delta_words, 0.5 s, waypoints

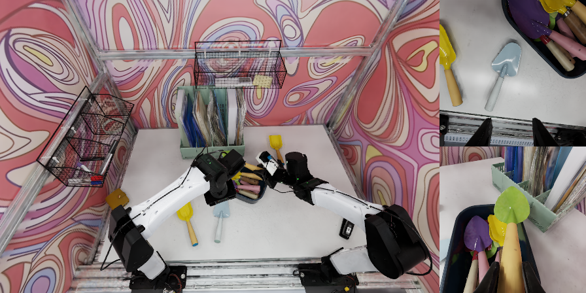R 147 720 461, -68 47 57, 59 -12 80, 24. L -5 687 320, 9 99 13, 95 -13 29, 41. Camera 872, -1 78 63, 100 2 0

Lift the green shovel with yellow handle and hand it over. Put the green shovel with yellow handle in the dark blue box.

R left 1 down 12 near 9 tipnear 3 ccw 4 tipright 1 close 14 L left 17 down 49 near 36 tipaway 6 cw 18 tipleft 2 open 1
